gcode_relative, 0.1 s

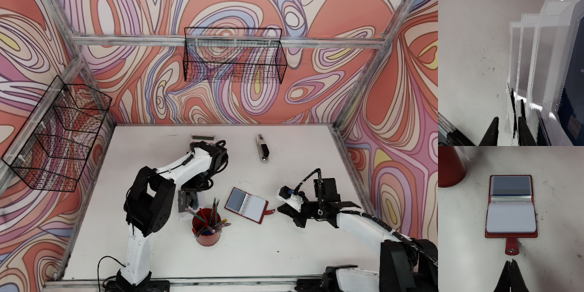R 250 -180 76, 32 66 -68, 90 -43 0, 0. L 329 171 91, 8 48 -87, 23 -86 -46, 22. Camera -115 59 891, 63 -2 -77, -1 -100 1

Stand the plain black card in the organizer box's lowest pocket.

T2 G91 G1 X0.0 Y0.8 Z-1.2 A0.0 B0.0 C0.0 S20.8
